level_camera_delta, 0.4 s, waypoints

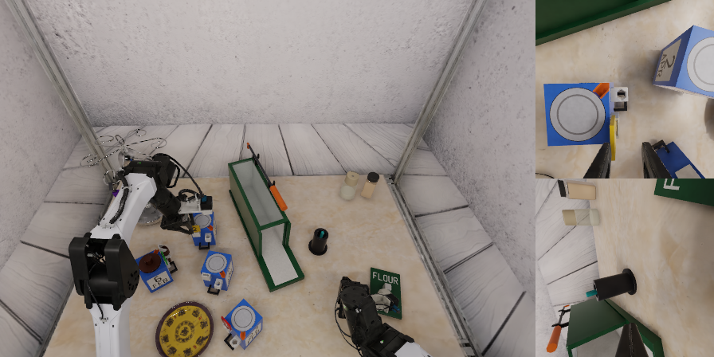R 236 776 352, 5 46 89, -4 89 -46, 0. L -220 723 493, 38 93 0, 7 -3 -100, 26. Camera 863, 1 72 69, 100 -2 0

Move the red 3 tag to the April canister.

R500500500500500500500 L576477349512556529519
